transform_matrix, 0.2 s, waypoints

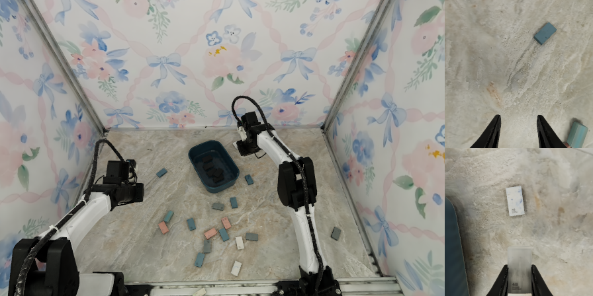R 552 -145 67, 39 11 -91, 33 -94 3, 23. L 332 293 102, 50 0 -87, -1 -100 -1, 37. Camera -113 -22 907, 63 -2 -78, -2 -100 0
right matrix: 0.859 0.332 0.389 0.552 0.315 -0.943 0.108 -0.145 0.402 0.030 -0.915 0.067; gripper: 0.023
left matrix: 0.868 -0.012 0.497 0.332 -0.013 -1.000 -0.002 0.293 0.497 -0.005 -0.868 0.102; gripper: 0.037

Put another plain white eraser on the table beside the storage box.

right matrix: 0.797 0.435 0.418 0.576 0.387 -0.900 0.200 -0.137 0.463 0.002 -0.886 0.055; gripper: 0.012
left matrix: 0.867 -0.011 0.497 0.332 -0.012 -1.000 -0.002 0.293 0.497 -0.004 -0.867 0.102
